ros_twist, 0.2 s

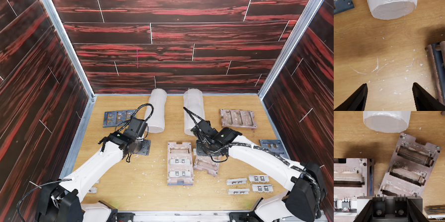R 264 -109 147, 38 3 -93, 1 -100 -3, 44. L 284 183 139, 42 -9 -90, -19 -98 1, 61. Camera -111 57 890, 63 0 -78, 0 -100 -1

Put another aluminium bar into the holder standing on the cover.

right_twist: {linear: {x: 0.060, y: 0.275, z: 0.009}, angular: {x: 0.06, y: -0.18, z: 0.08}}
right_gripper: {position: 0.000}
left_twist: {linear: {x: 0.038, y: 0.120, z: -0.001}, angular: {x: 0.01, y: -0.04, z: 0.23}}
left_gripper: {position: 0.062}
